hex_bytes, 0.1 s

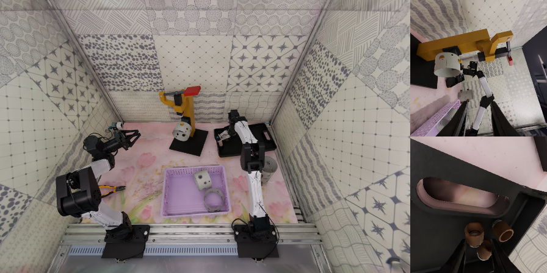R 165 851 687, -12 94 31, -43 -33 84, 35. L -345 615 517, 82 -7 56, 5 -98 -19, 32. Camera 895, 0 78 63, 100 -1 0

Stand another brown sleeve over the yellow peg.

8027F980A8008008009F9800800800800800800A7A
